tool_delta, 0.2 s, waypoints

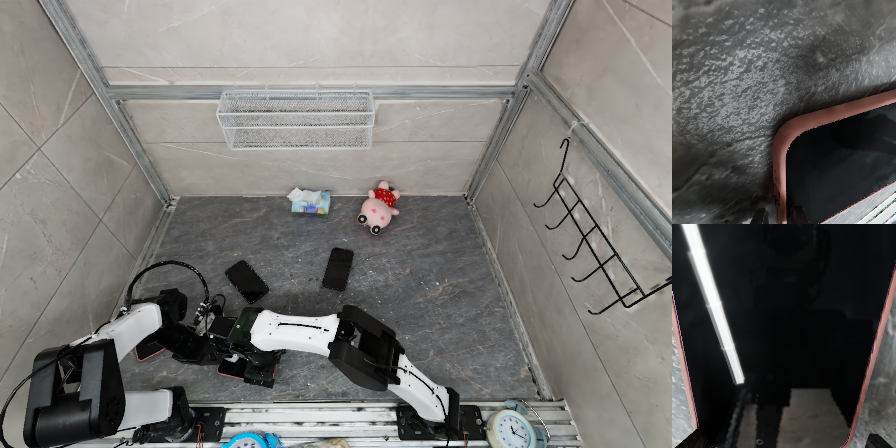R -165 862 242, 3 100 1, 17 -1 99, 72. L -312 866 256, 46 88 -13, 86 -48 -19, 13. Camera 888, 0 77 64, 100 0 0

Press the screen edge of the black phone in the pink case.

R500497494502501500501 L503504499498501501501
